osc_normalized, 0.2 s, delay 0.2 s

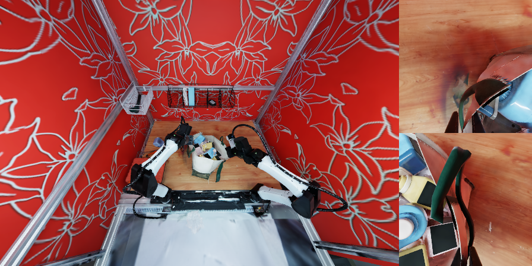R 275 -125 191, 63 35 -70, 41 -91 -9, 5. L 352 162 199, 60 -10 -79, -11 -99 4, 13. Camera -149 80 879, 64 -1 -77, -1 -100 1

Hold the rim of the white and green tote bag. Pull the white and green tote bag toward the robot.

[0.000, 0.000, 0.002, 0.000, 0.000, 0.000, 1.00, 0.000, 0.000, 0.000, 0.000, 0.000, 0.000, 1.00]
